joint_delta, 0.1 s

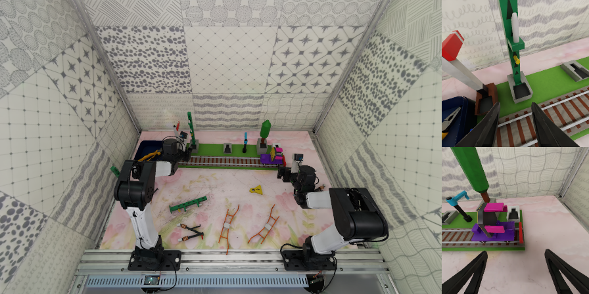R joints 1 89 23 43 -1 2, 394 -297 96, 92 2 -39, 0 -100 -5, 92. L joints -6 112 58 26 9 12, 519 229 99, 86 -25 -46, -32 -94 -9, 50. Camera -135 44 878, 64 0 -76, 0 -100 0

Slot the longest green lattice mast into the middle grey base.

L470527468672385428501
